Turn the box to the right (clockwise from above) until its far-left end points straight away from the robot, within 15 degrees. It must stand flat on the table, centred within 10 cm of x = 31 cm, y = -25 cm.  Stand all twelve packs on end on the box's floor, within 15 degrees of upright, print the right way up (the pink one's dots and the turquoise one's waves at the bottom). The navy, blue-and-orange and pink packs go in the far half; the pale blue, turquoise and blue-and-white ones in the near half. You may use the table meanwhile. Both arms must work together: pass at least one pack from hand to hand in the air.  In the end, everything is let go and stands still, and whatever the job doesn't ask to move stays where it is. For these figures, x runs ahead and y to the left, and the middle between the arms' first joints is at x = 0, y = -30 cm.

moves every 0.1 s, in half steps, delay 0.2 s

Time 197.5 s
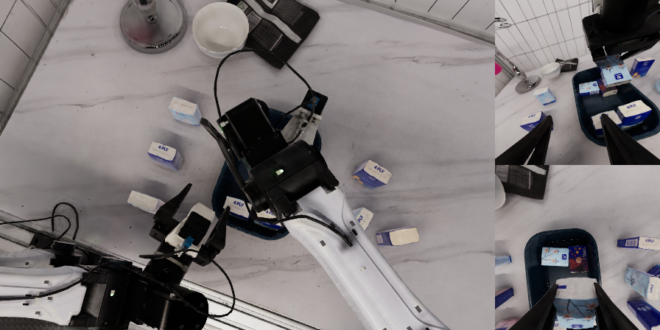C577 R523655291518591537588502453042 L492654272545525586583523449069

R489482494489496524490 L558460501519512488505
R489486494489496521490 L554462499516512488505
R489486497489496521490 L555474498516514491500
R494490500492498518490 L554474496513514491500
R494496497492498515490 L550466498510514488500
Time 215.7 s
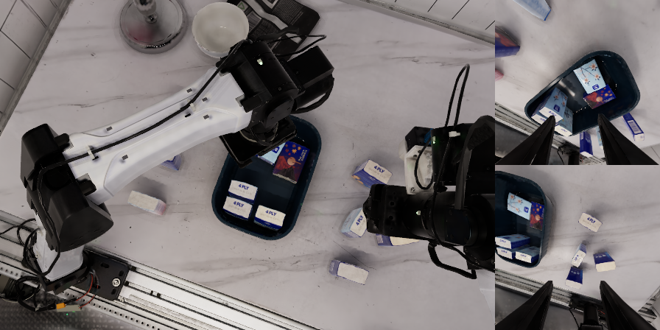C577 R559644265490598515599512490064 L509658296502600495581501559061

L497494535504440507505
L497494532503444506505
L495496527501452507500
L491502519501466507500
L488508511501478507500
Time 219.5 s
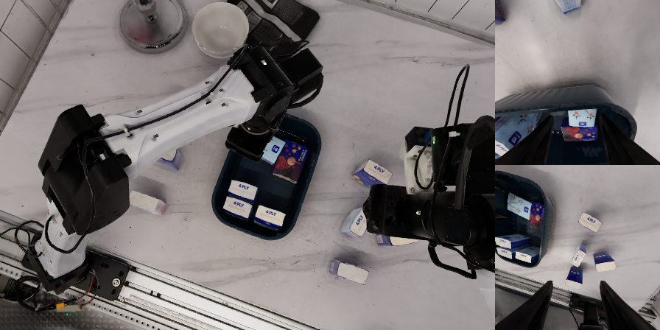C577 R559644265490598515599512490064 L509674303500600498547502588065

L507544499
L507538499
L507534496
L506536492
L502536490
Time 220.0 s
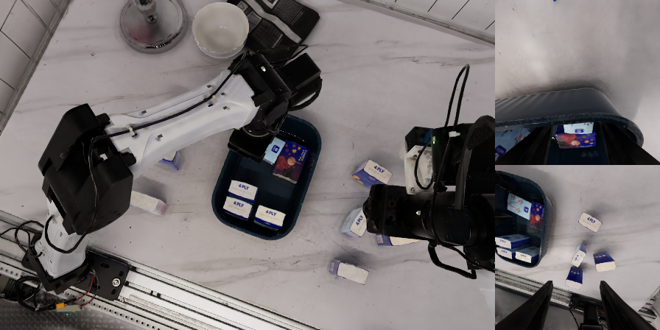C577 R559644265490598515599512490064 L509678303502600499547500588065

L502534490
L505532490
L503532489
L505526490
L506520492
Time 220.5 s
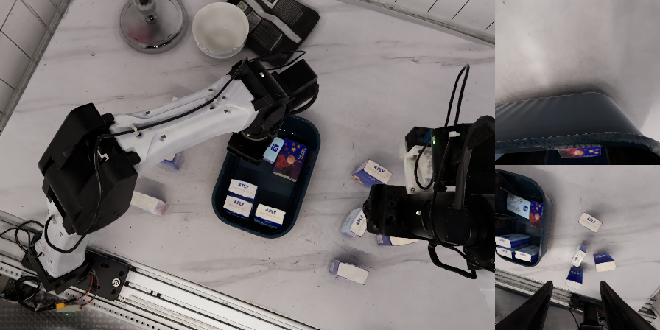C577 R559644265490598515599512490064 L508682302501600499547501588065

L507514493
L507512493
L507512493
L505512493
L503512494
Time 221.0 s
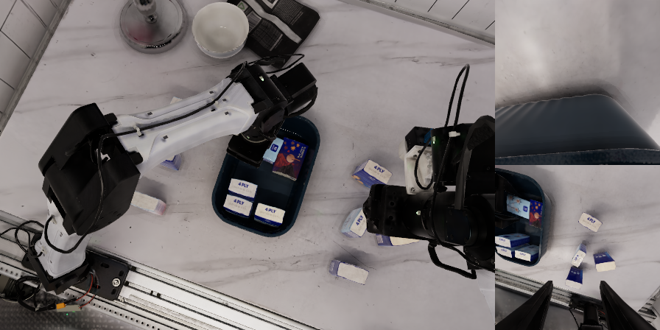C577 R559644265490598515599512490064 L509684302501600499548500588065

L500510494
L499510496
L497510497
L499510499
L499510499
L499508499
hold
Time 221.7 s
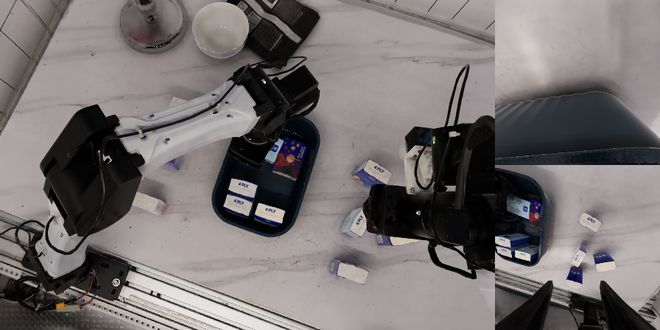C577 R559644265490598515599512490064 L509685301501600499548500588065

hold
hold
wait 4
R483498505513492499500 L500498500500500500470
R466498510525482501500 L500498500500500500470
R456496514535476503500 L493468498500500500484
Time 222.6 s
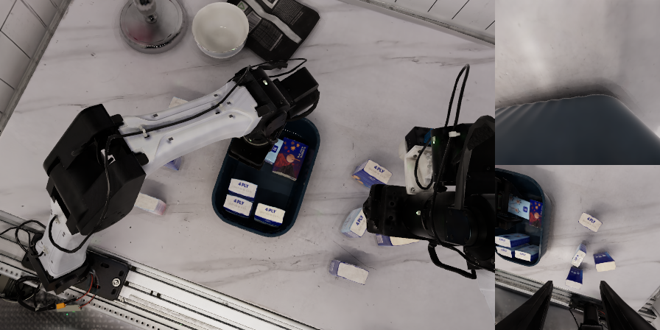C577 R559644265490598516599512490064 L509685301501600499548501588051

R452490522541474503500 L486440494500500500492
R462490527535478503500 L486428494501500499492
R461490531535478503500 L483404494502500496492
R458490531537476504500 L482384495505500493490
R459490527534478504500 L483390496505500493490
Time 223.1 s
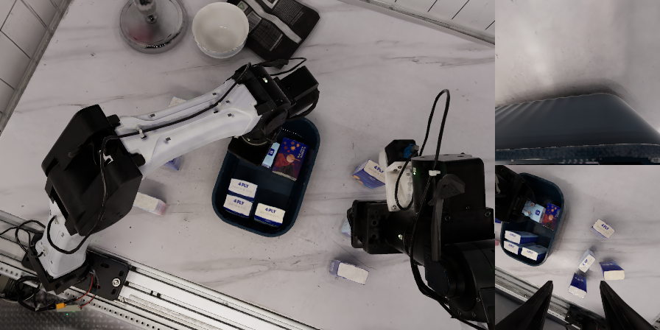C577 R552645265486594532599513505064 L507681300498600497548504588044

R454486529539474504505 L482400495
R446482533544472503505 L478412493
R441484533548468505500 L483424488497506494490
R438480536551466505500 L488428484496510487490
R438476539552466506500 L498434477491520476490
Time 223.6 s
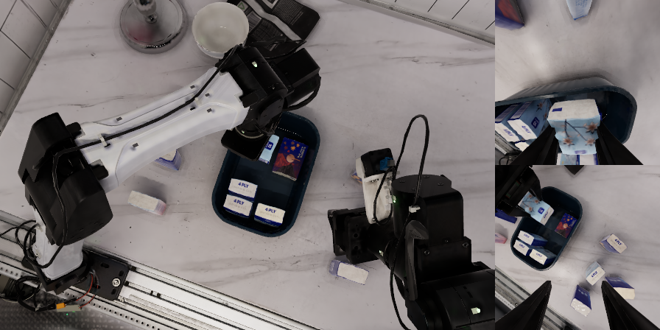C577 R543646266479586546597511523069 L505667299499600498548502588044

R436472540555466506500 L508440471487528466490
R433470540555466506500 L513448464483534461490
R432466538556466508500 L517456465482536460490
R436462537553468508506 L522460471483536458490
R442460534551470508506 L524460475486532458490
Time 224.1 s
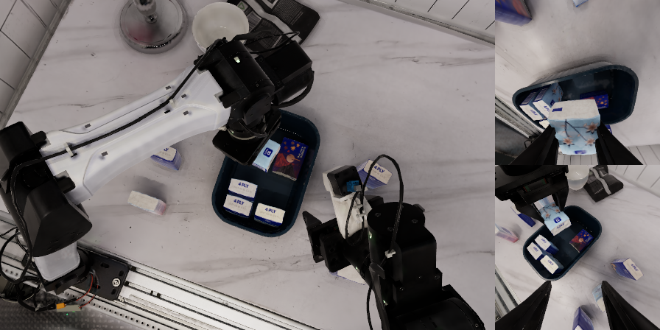C577 R533647268467572561590505543069 L506660293511599489561502579043

R448458532546474509500 L521460478489528461490
R459460527537480507500 L516462485493520469490
R464462523532484506500 L515464489495518472490
R467464520530484505500 L513466491495516474490
R467470517527484505500 L510466491495514474490
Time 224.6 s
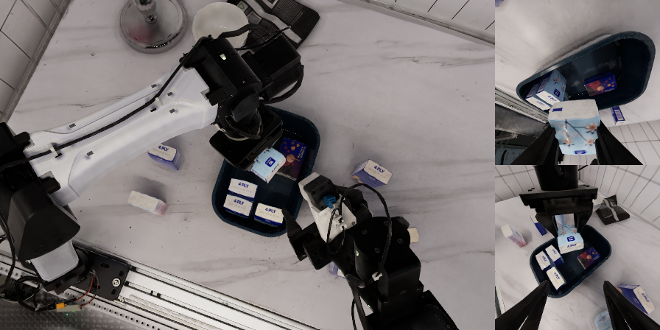C577 R526646271457559569584497555074 L509658289523595478572499570043

R468474516527484505500 L509464492495514474490
R467474514527484505500 L509464492495514474490
R468478513524486505500 L507464493497512476490
R475478512520488504500 L507466496498508477490
R481478512514492503500 L504468499499506482490
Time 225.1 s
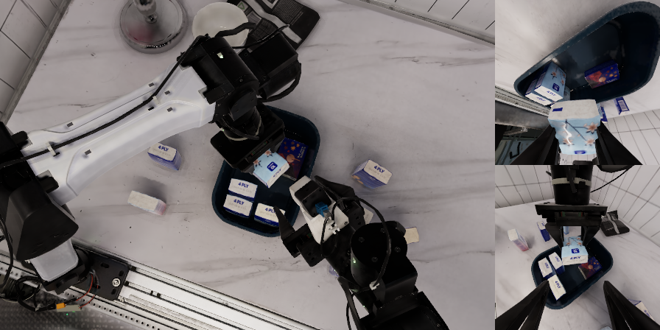C577 R523645272452551571580492560074 L510656287527592472577496564043

R484482509511494503500 L504470502501504483490
R486486508508494503500 L503470503502502485490
R487488507508494503500 L501472504503500486490
R490490507506496503500 L501474504502500487490
R493494504 L503484503502500493490
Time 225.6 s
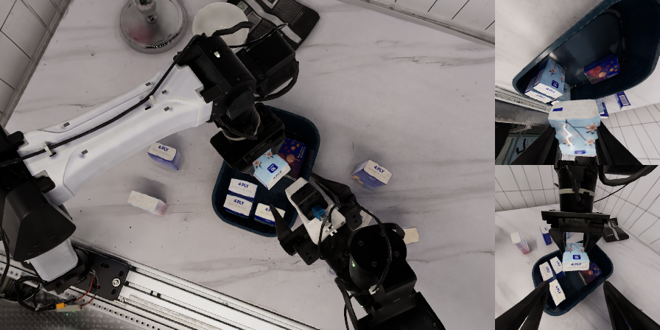C577 R521643273449547572578490561074 L511655287531590471578493562043

R496496501 L504496502
L503504500
L503504500500500500504
L503504500
L500504500499500501490
